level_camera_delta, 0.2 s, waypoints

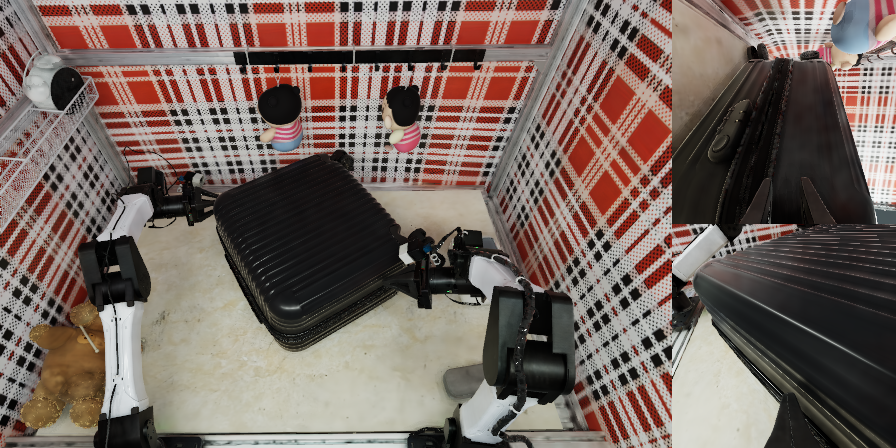R 112 721 430, -94 30 15, 19 10 98, 0. L -311 740 686, 96 14 23, 14 -99 0, 19. Camera 885, 0 77 64, 100 1 0

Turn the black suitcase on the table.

R500500500 L513490500506503501499
